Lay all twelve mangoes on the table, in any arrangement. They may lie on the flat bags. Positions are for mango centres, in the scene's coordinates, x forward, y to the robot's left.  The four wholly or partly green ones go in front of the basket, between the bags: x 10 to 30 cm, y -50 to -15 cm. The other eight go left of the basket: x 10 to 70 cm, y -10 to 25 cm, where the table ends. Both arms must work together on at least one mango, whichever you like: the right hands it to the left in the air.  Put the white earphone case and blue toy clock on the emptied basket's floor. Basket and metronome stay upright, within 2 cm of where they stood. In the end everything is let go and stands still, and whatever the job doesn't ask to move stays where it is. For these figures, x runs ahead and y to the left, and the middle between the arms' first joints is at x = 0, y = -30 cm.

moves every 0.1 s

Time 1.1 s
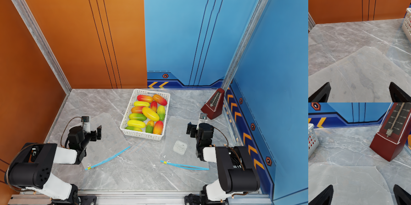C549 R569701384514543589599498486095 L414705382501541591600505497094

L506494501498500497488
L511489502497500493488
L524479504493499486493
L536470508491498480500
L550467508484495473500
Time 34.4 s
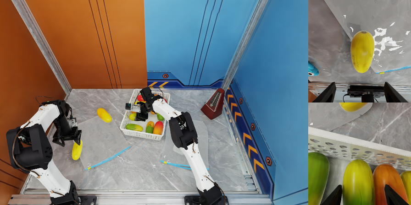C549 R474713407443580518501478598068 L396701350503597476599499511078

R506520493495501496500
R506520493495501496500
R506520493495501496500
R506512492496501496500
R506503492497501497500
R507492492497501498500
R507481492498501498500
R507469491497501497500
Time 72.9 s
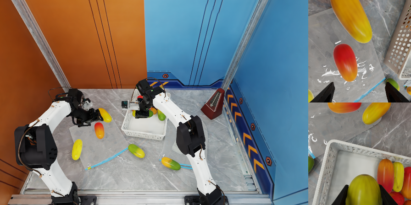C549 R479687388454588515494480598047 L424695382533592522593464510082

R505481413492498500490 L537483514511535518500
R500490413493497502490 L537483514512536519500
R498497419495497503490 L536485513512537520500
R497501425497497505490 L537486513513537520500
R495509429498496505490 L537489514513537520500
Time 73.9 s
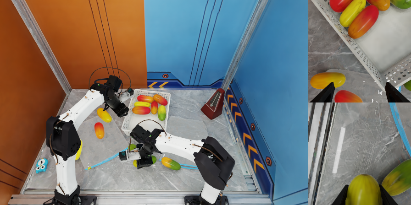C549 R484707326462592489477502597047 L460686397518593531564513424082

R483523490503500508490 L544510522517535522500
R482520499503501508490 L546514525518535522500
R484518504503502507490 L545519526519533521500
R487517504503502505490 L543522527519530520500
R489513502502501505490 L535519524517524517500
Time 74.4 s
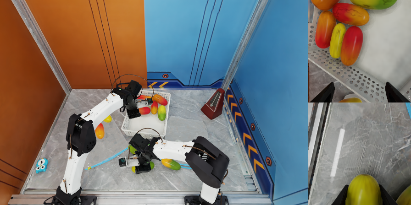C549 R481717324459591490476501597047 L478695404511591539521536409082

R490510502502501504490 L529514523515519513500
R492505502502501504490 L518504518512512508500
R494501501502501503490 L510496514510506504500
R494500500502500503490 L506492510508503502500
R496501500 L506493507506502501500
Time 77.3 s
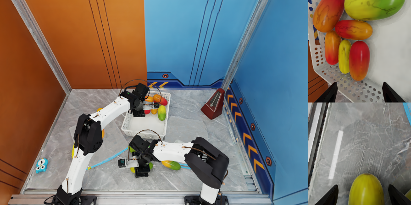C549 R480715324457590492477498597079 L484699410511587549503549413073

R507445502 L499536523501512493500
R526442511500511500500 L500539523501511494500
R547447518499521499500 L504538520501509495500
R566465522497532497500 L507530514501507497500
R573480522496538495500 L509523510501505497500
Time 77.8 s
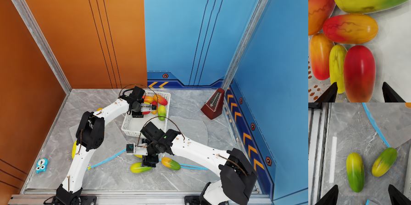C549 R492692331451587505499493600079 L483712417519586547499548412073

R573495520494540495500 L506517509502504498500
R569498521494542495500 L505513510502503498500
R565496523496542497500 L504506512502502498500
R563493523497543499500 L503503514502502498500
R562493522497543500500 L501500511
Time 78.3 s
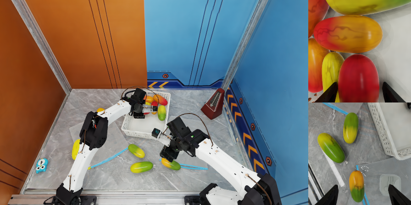C549 R519688340462588527551496586079 L485716420520585548498549413073

R561493522497543500500 L499499506
R559493521498542501500 L497502503
R559493521498542501500 L498502503
R559490521499542502500 L498502503
R559488522500542502500 L498502502
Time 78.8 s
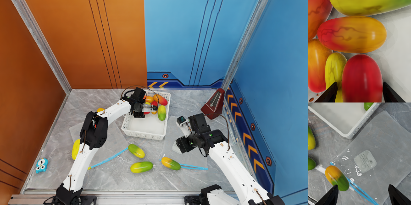C549 R543684349480588543589498546079 L485716421521585548497550413073

R553486522502538502500 L498502502
R547482522504535502500 L498502502
R536483520504527502500 L499502501
R529486517503521502500 L499502501
R518490513502513501500 L499502501
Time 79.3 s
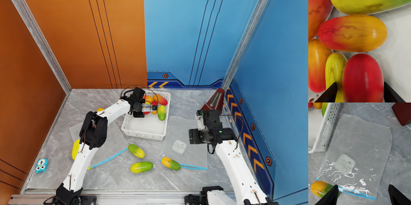C549 R559681354495587549599500510079 L485716421522585548497550413073

R510494510501508500500 L499502500
R504494508501504500500
R503494508502503500500
R503494508502502499500 L499502500
R503494508 L499502499
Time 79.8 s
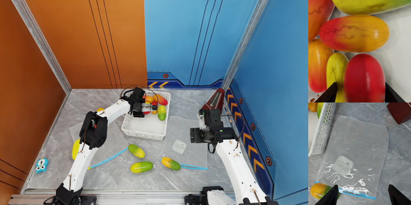C549 R560680354497587549600500506079 L485716422522585548497550414073

R503495508 L499502499
R502496506 L499502499
R501498504 L499502499
R501498503 L499502499
R500498502 L499502499
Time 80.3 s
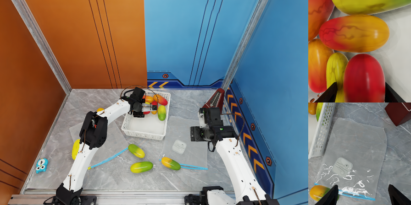C549 R560679356498587550600499505079 L485716422522585548497550414073

R500499502 L499502499
L499502499
L499502499
L499502499
L499502499
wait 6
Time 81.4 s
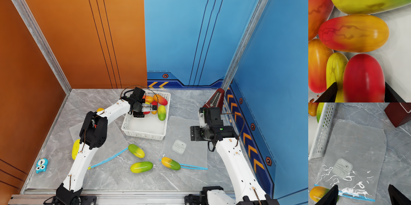C549 R560679356498586551600499505079 L485716422522585548497550414073

L500501499499500500473
L500501499499500500473
L499501499499500500486
L500498499500500500493
L500498499500500500493
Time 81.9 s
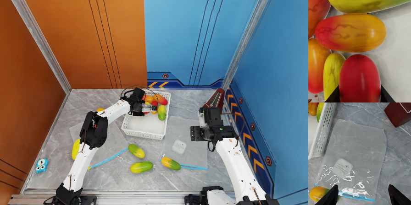C549 R560679356498586551600499505079 L485717422522585548497550413053

L500498499500500500493
L502488495
L504477491
L507463484
L510449478
L514426472
L519406471503499498490
L506397475504493495490
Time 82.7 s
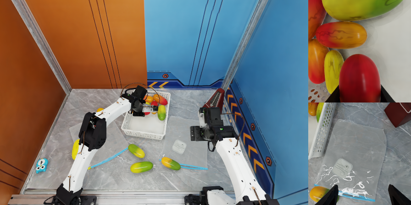C549 R560679356498586551600499505079 L486708414518589543495544410052

L488398476504486494504
L454427479500474494500
L429453486497465494500
L413479491496459494500
L409492495496456495500
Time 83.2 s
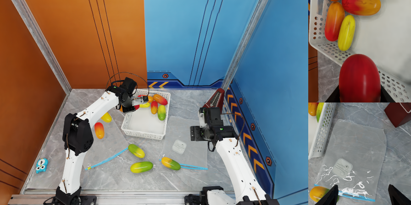C549 R560679356498586551600499505079 L465692407506591541527538412052

L416493496499456495500
L424488498503457494500
L427485498505457494500
L426483500507457495500
L426485502508457496500
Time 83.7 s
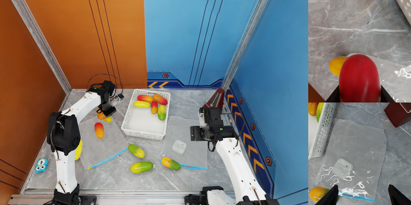C549 R560679356498586551600499505079 L431700403486594531571531437052

L426488502508457497500
L434493502508461498500
L440496503508465499500
L451507504507472500500
L459517507507478500500
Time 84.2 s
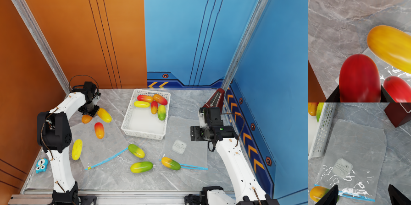C549 R560679356498586551600499505079 L404704402475594523592531476052

L472524510506486501500
L482527512505492501500
L490520514506496501500
L493513516507498501500
L494507515507499502500
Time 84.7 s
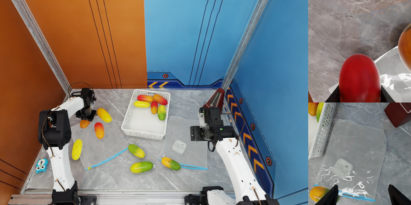C549 R560679356498586551600499505079 L397716402473594520594530485052

L495504514507499502500
L497500512506500501500
L498499510505500501500
L498498509504500501500
L499499508503500501500
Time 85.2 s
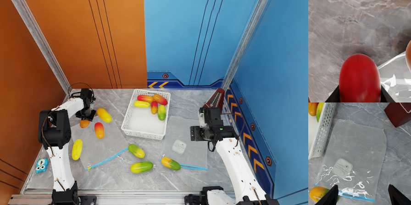C549 R560679356498586551600499505079 L396717403472593522594531486052

L499499507503500501535
L499498507503500501535
L499497506503500501520
L500496504
L501497502
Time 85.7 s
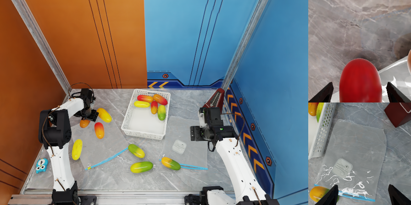C549 R560679356498586551600499505079 L396718405472593525594532487086

L500497500
L500498499
L501498499
L501497499
L501497500
L501497500
L501497500
L501497500
L500498500
L500498500
L500498499
L500498500
L500498500
L500498500
L501498500
L500498500
L500498500
L500498500
L500498500
L500498500
L500498500
L500498500
L500498500
hold
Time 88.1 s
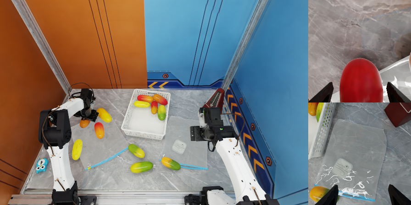C549 R560679356498586551600499505079 L395718405471593524594532487086

L501498501
L500498501
L500498501
L500499501
hold
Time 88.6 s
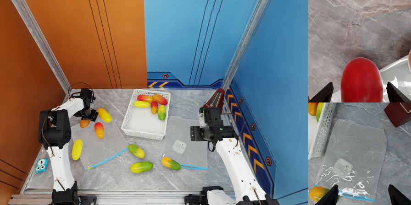C549 R560679356498586551600499505079 L395717405471593524594532487086

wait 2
L503491500
L506481498
L511466496
L517453497
L534445502505499497500
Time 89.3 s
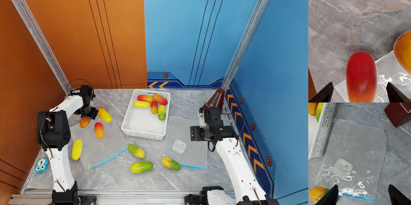C549 R560679356498586551600499505079 L399708404472592526594532487086

L549445503508498495500
L563452505510497491477
L571459507510496488477
L575465511511494485488
L576468513512493482500
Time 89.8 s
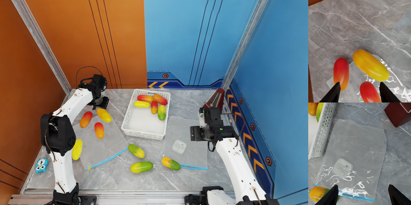C549 R560679356498586551600499505079 L425687409481589541596525491063

L578475515511492480500
L580484516509492478500
L583497519507492477500
L585511520505493476500
L585525520503493475500
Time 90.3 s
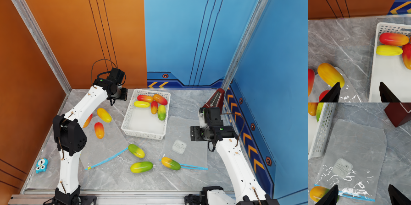C549 R560679356498586551600499505079 L457677415500583555600501498063

L586530523503492474500
L585537526504492473500
L584541528505492473500
L574546525504493476500
L565546524503494478500
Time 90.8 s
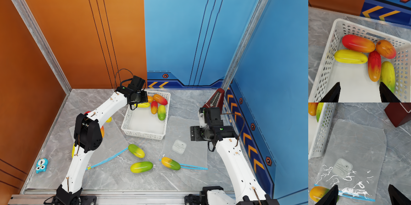C549 R560679356498586551600499505079 L486691421518579559597475505063

L550538521503495481500
L540530519503496484500
L527518515503497488500
L519512512502498492500
L514509508502499495500
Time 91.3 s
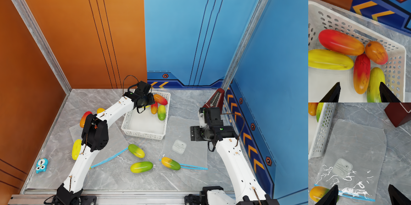C549 R560679356498586551600499505079 L495697425525575562592462509063

L512510507501500496500
L510514505
L510515504
L508514503
L506510501
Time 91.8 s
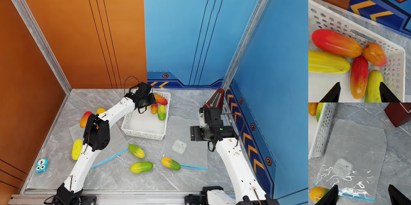C549 R560679356498586551600499505079 L497700426526574562591460509063

L503503501
L501497501
L500496501
L499498501
hold
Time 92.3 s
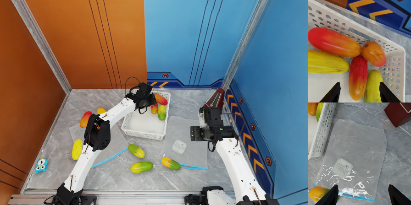C549 R560679356498586551600499505079 L498700426527574562591459508063

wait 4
L498500499501502503505
L497500499502505505506
L494499499505510511500
L492499499507515516500
L489498498509520522500
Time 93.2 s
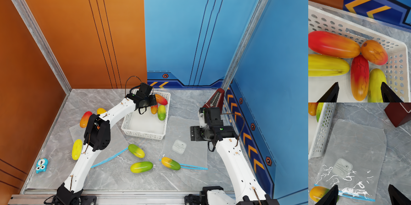C549 R560679356498586551600499505079 L498702426527574561594467498068

L487495497511524526500
L485490497513527528500
L483485498515529529500
L482477501517530529500
L482472503518530529500
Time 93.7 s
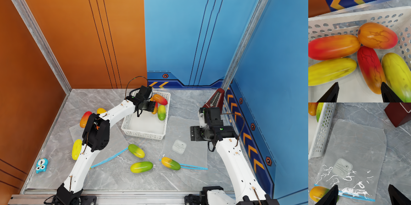C549 R560679356498586551600499505079 L495706423524577560593500463068

L481472505518530530500
L480475504517529530500
L480478503516529531500
L480480502515529531500
L480480502515529532500
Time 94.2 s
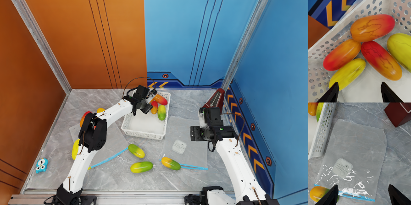C549 R560679356498586551600499505079 L490703423521575562566536434068

L480479501514529531500
L480478501514530531500
L480478501514530531500
L481478501513528530500
L482479502512526528500
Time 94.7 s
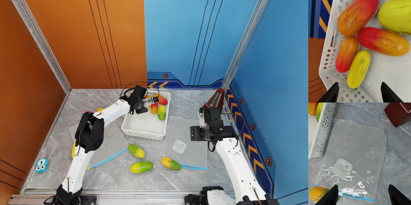C549 R560679356498586551600499505079 L486702423517575564521561423068

L484480501510521523500
L485482500508517518500
L487483500506510512500
L490483501505506507500
L491483501504502503500
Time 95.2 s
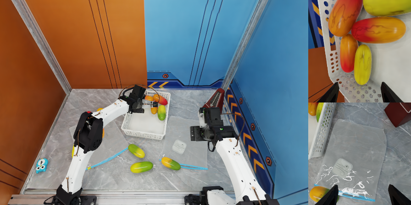C549 R560679356498586551600499505079 L484702423515575565496566425068

L492483500504501501500
L492483500504500500500
L492483500503500500500
L494484502503499500500
L496489502
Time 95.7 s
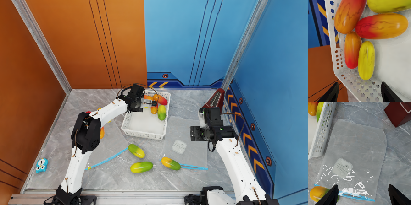C549 R560679356498586551600499505079 L482698423515573567495568427068

L498496501
hold
L500503499
L500503499
L500503499
L500503499
L500503499
L500503499
L500503499
L500503499
L500503499
L500503499
L500503499
L500502499
L500502499
L500502499
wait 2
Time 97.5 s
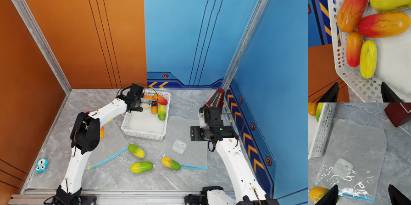C549 R560679356498586551600499505079 L482697423515573567495568427068

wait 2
L500508503
L499516506498500501500
L499527511
L499537515497501502500
L500541517497501501500
L501537517
L503526515
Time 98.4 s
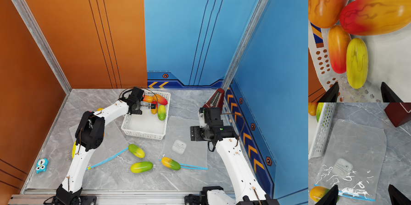C549 R560679356498586551600499505079 L480710426511577563494564424068

L506517514503502498500
L507514514503502498500
L506515513503502498500
L505515511
L504512509
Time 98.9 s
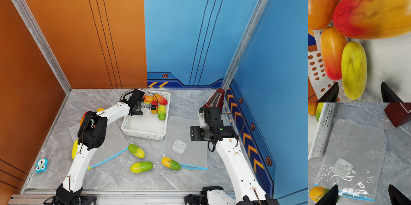C549 R560679356498586551600499505079 L480714428512575565494566425068

L503509507
L503507507
L503507506
L502507505
L502504503
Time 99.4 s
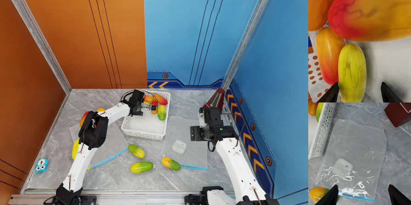C549 R560679356498586551600499505079 L481716429513575565494566425068

L502500502
hold
hold
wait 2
L500501503
L501502506
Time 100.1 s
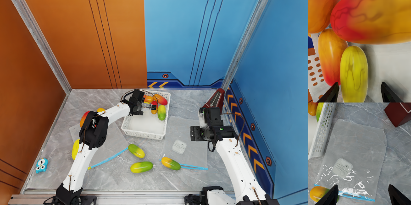C549 R560679356498586551600499505079 L481715430514574566494567426068

L501504508500500500494
L499507508499500501494
L498509506498500501489
L498509505497500502492
L498507500497500502491
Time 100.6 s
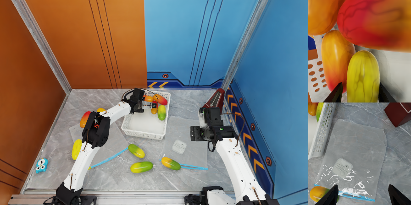C549 R560679356498586551600499505079 L482716435515573567494568427055

L498506497497500502495
L498506495497500502500
L498505496
L498504496
L498504496
